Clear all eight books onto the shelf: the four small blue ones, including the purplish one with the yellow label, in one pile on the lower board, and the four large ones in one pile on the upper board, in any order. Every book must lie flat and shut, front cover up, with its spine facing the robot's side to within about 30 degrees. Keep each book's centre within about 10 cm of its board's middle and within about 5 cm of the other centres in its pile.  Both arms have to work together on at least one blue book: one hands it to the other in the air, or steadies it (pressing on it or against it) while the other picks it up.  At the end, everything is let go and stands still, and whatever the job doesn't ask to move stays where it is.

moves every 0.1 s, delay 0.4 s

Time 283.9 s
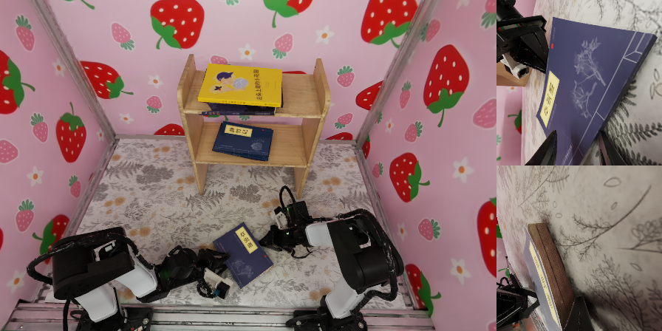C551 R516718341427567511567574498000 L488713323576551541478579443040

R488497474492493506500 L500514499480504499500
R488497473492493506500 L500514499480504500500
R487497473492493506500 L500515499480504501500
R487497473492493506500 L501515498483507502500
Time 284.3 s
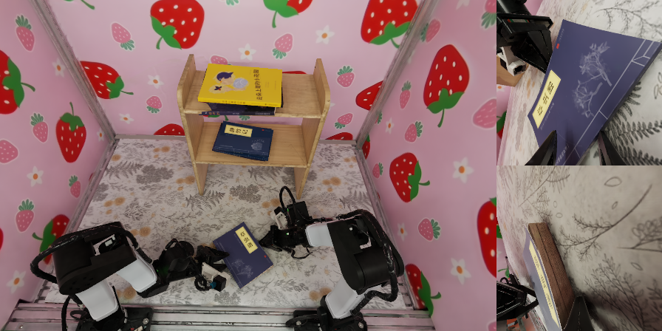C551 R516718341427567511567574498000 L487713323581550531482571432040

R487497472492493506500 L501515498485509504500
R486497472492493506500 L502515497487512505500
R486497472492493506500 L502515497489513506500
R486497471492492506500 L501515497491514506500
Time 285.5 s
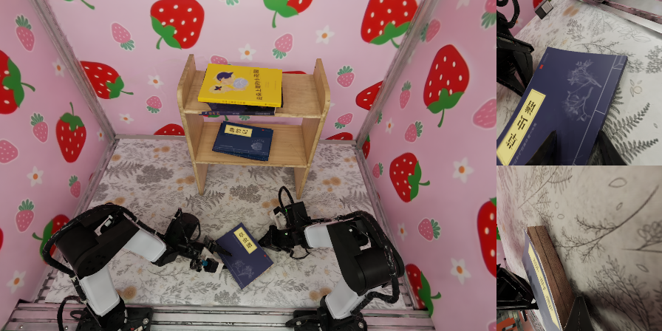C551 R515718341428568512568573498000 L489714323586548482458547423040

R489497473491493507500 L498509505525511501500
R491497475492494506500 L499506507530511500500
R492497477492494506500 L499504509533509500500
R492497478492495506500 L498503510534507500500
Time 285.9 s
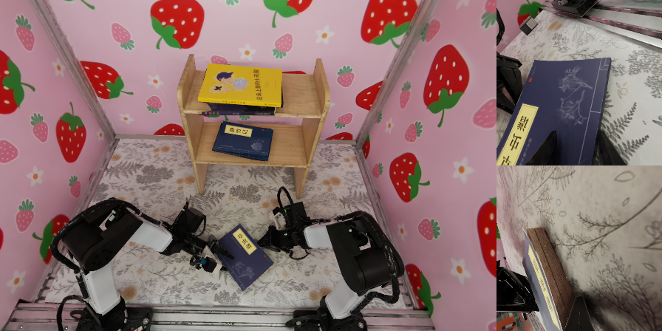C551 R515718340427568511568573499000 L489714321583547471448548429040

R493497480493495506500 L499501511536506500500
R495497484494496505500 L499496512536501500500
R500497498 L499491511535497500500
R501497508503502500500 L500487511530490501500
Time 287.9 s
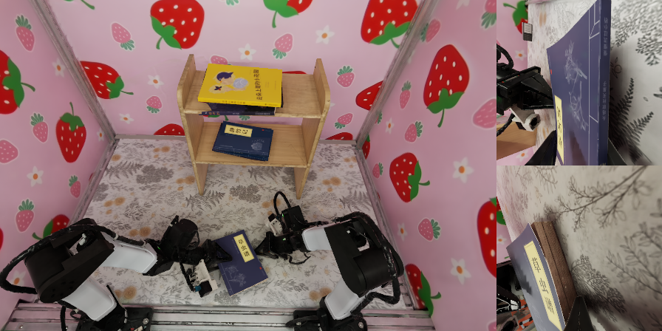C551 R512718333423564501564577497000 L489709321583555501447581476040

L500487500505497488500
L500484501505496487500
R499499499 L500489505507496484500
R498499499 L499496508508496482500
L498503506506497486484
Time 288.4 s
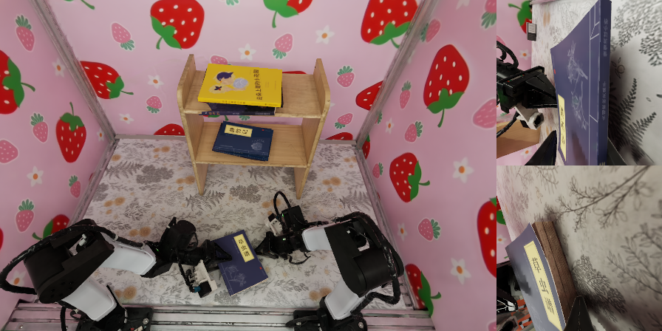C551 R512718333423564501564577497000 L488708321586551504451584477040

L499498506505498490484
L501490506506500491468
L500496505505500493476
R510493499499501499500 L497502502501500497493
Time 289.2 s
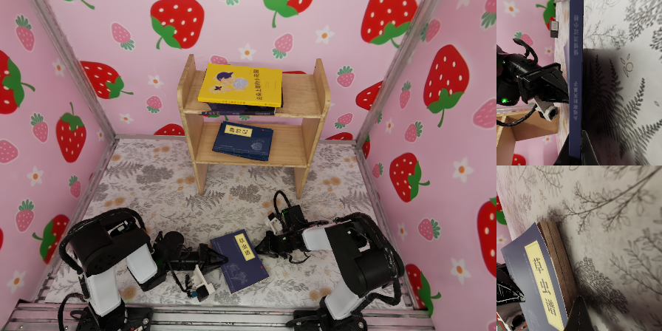C551 R512717333423564501564577498000 L488709322594534511468593484008

R541459484493498476500 L497447513507481488493
R532483478490498480500 L496469511502484493493
R523501476489498485500 L495489511499488497493
R515513477489498490500 L494504511497491501494
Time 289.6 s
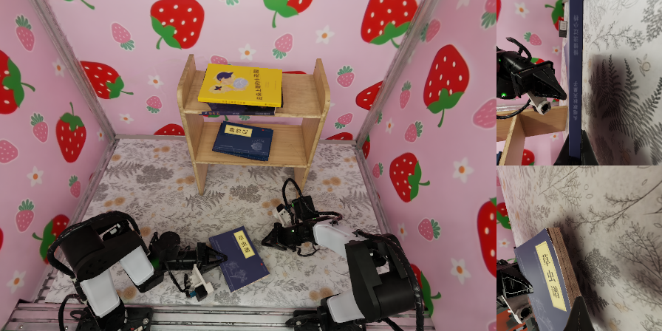C551 R519704337426567507568574500000 L488701322595528514474596486008

R510512485492499493500 L495509508497494502494
R507509492495500495500 L496508505498496502493
R506507495497500496500 L497507504498497502494
R504506497498500498500 L498505503499498502494
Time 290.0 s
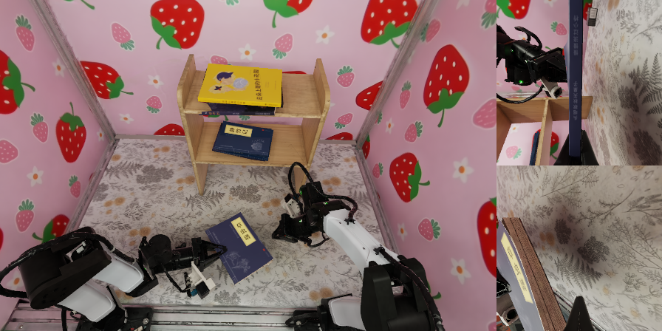C551 R526694335437578504578563499000 L488689324595517526486598490008

R503505498 L499504502
R501504499 L499502501
R500503499
R500502498
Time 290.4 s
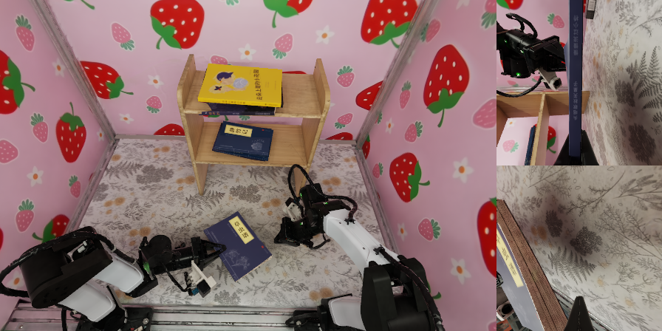C551 R527695333440580502580560498000 L487690324594518529485598488008

R500502499
hold
hold
hold
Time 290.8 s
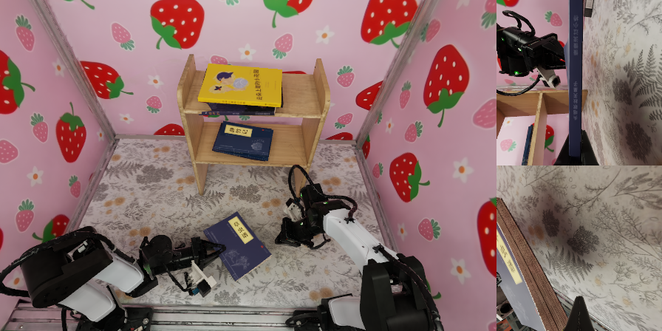C551 R528696333440580501580560498000 L487691325594520529484598487008

hold
R516489512504506498518
R533479525508511495518
R554465534513518491537 L508490515499496500494
R566453537517520488525 L516482531497491501494
R574449526517520485536 L521464546496486502494
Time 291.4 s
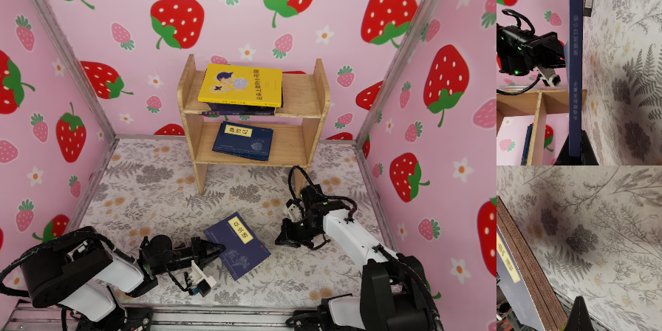C551 R529697333440580501580560497003 L487691325593520529483598487008

R576450514514520484524 L521454552494483503494
R570457501510518483530 L511451546491481505494
R563460493508517484518 L503455540489480508494
R550466488506514485521 L492455530487480509494
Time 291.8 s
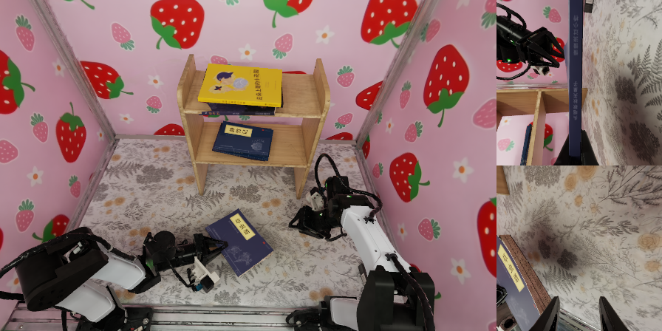C551 R550685345452583527583553484054 L491686331592520534484598486008

R542469486505512487512 L485450523487480509494
R525478490503506491506 L474444513488480508494
R512486494502502494500 L466440506489480508494
R504491498501500496500 L472452518490480507494
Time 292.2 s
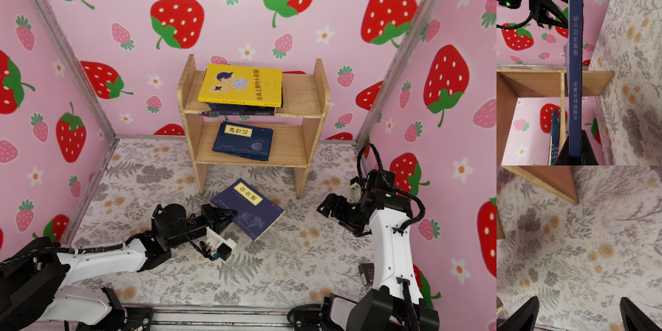C551 R570674345470586542585544471086 L495667344586520547487598482008

R501492500501500497500 L482466532491480506494
R501491501502500498500 L497489556492480506494
R501491502503500498500 L507505574492480505494
R501492502503500498500 L511511583495482503494
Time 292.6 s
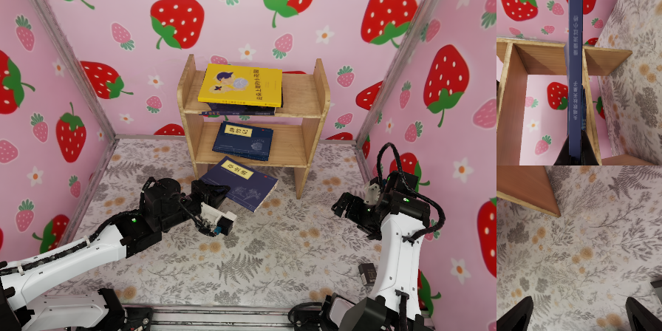C551 R578670342480587545585538464095 L489641349573527562487596474008

R500494501 L511507584498483500494
R500496501 L509501575501487497494
R500498501 L509496568503491496494
L509495556504495495494
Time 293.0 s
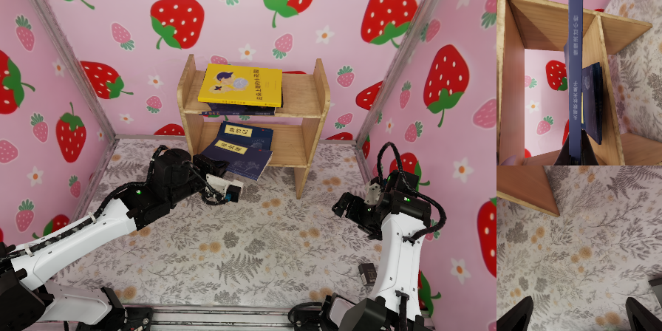C551 R579669342481587545586537464095 L490640367560536571486593465008

L509494549505497495494
L509496532505499495494
L509500520504501496494
L508502509503502496494
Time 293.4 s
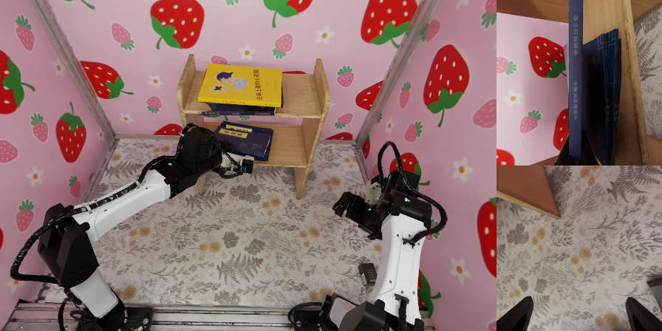C551 R579668342482587546586537465095 L493648393548541578488591459008

L508504506503501497494
L507504504502501498494
L506504504
L506503505501501498518
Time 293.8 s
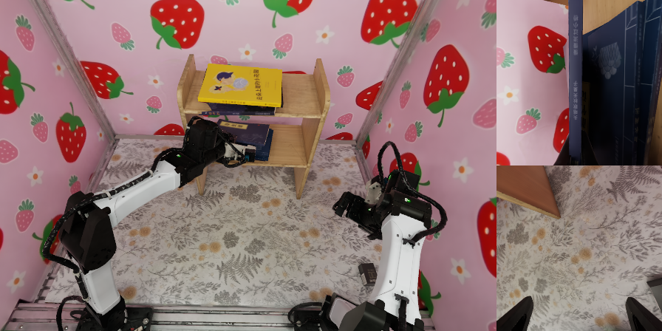C551 R579668342482587546586537465095 L493649400547538579491592461008

L506502506501501498518
L510506504501502506524
L513512502501504514510
L512514499498503514505
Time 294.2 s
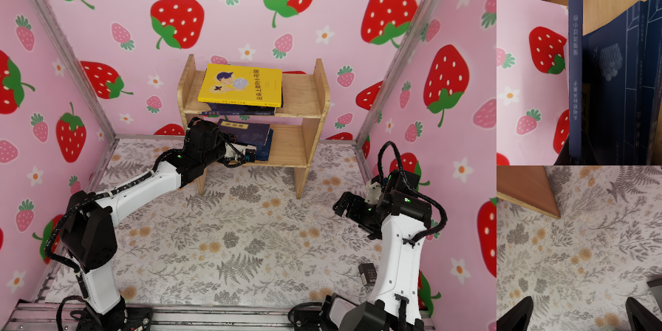C551 R579668342482587547586537465095 L494649401548537580492592462009

L509515495496502512500
L506513487496502508500
L504511483497501505500
L501507472498501503500
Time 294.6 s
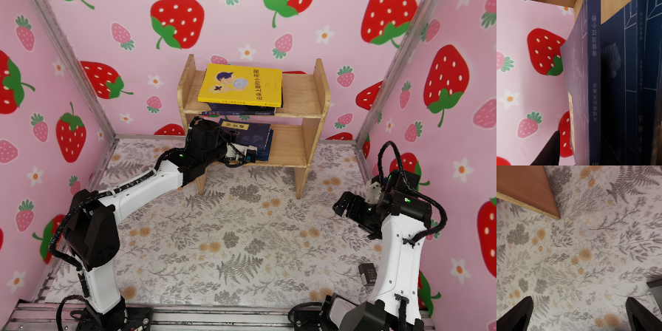C551 R579668342482587547586537465095 L495651402547539579485592463034

L498503460
L496495454
L497493456
L496489461
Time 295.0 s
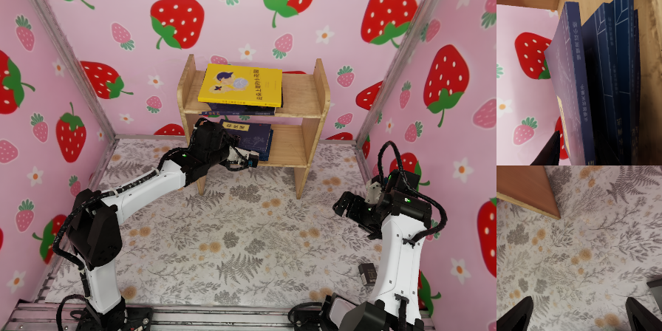C551 R579668342482587547586536465095 L495655399545545577479589461034

L495488463
L496492474
L498496484
L498502493498498500500
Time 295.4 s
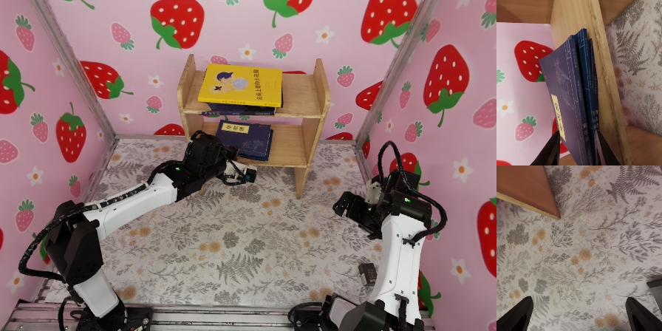C551 R579668342482587547586536465095 L494653385546545576477589461034

L499507495497498501500
L499507495497498501500
L500506495497499501500
L501504496
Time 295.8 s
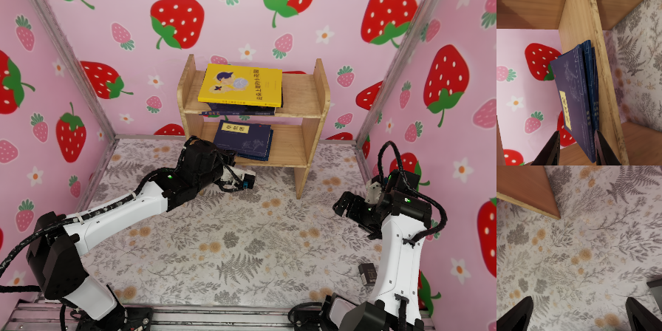C551 R579668342482587547586536465095 L493649380547543577478590463034

L501503497
hold
hold
hold
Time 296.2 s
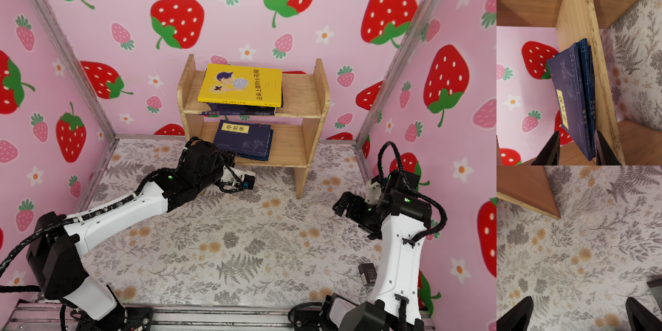C551 R579668342482587547586537465095 L493651379545545577478590461034

hold
L500498500
hold
hold
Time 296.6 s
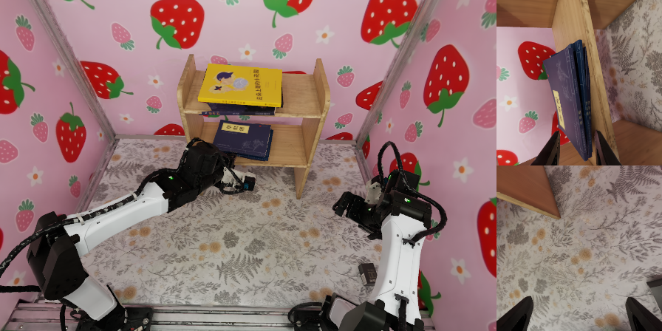C551 R579668342482587547586537465095 L493651378545546577478589460034

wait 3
L488489485
L476479470500500499500
L451474464499499496520
L433474467498499494520
L424487470496499493529
L424500471494500493519
L441511468493503494523
L456515466493505494514
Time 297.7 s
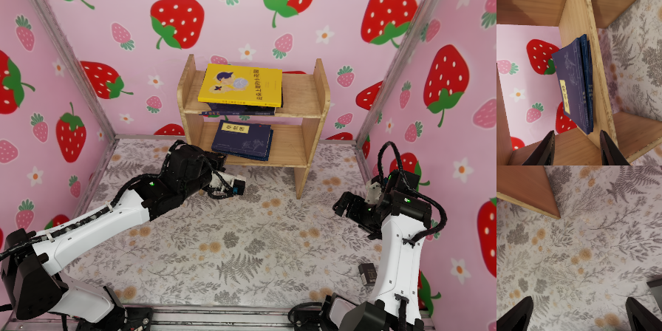C551 R579668342482587547586537465095 L483643370546543578481590462049

L471516469494506495517
L479517472495506496510
L490515482495505498505
L499513491496505500500
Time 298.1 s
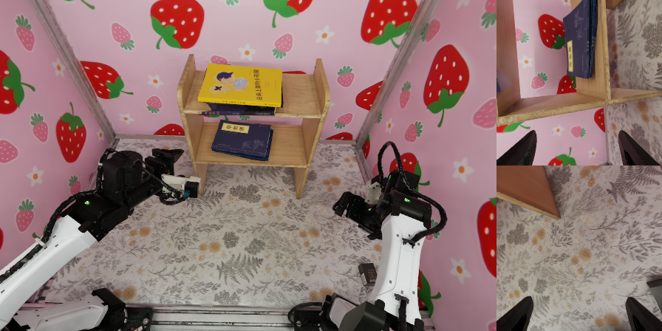C551 R579668342482587547586537465095 L454638360545538581493592461086

L504511498496505501500
L503512501496503501500
L502512502496502501500
L502511502497502501500
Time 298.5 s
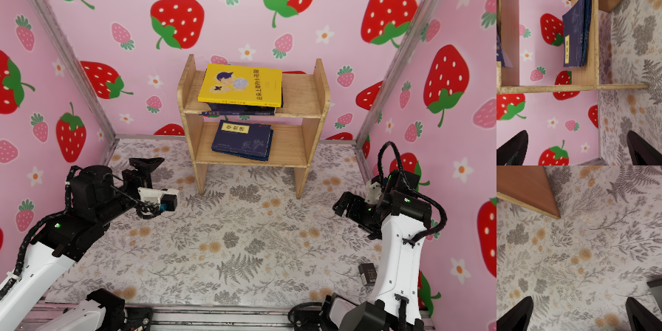C551 R579668342482587547586537465095 L448639353549537579496592460095

L501509502497502501500
L501506501
hold
hold
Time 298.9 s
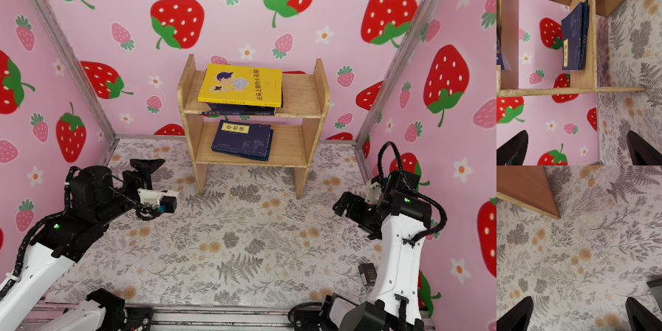C551 R579668342482587547586537465095 L448640352550538578495591458095

hold
hold
hold
hold
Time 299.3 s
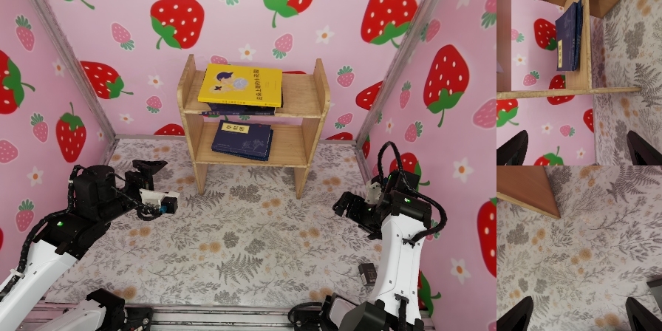C551 R579668342482587547586537465095 L449642353551540576494590457095

hold
hold
hold
hold
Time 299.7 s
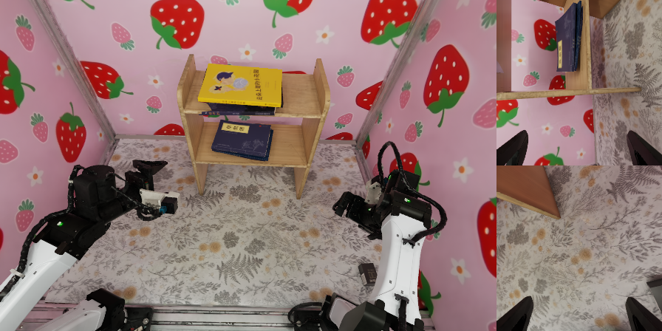C551 R579668342482587547586537465095 L449642353551540576494590457095

hold
hold
hold
hold
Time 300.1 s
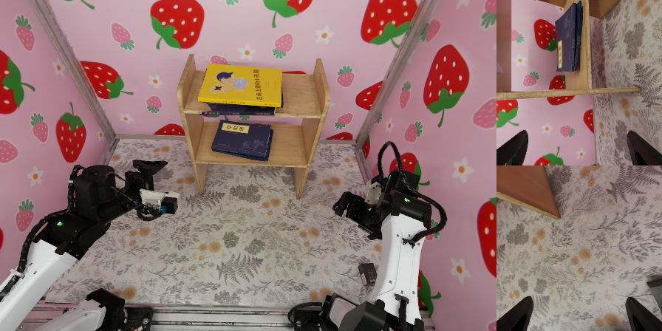C551 R579668342482587547586537465095 L449642353551540576494590457095

hold
hold
hold
hold
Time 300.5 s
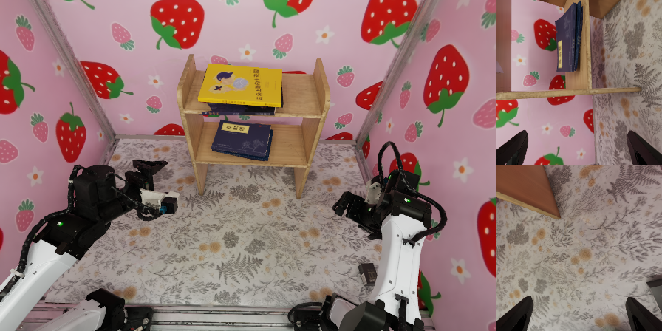C551 R579668342482587547586537465095 L449642353551540576494590457095

done
